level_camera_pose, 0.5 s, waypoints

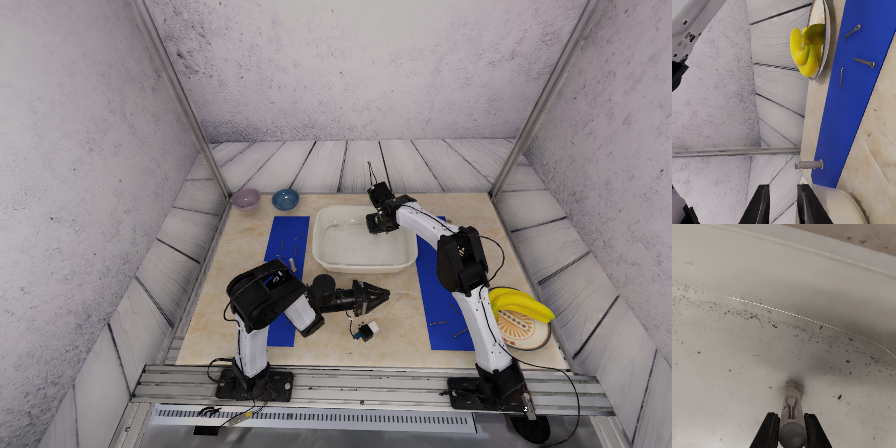R 123 799 674, -10 88 46, 98 0 22, 13. L 110 738 369, 99 4 13, -4 100 -2, 16. Camera 862, -3 76 65, 100 4 0
R531700419490588546598500522013 L528685342599504513496600498016

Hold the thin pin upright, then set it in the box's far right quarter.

R531702419490588547598500522028 L528685342599504513496600498014
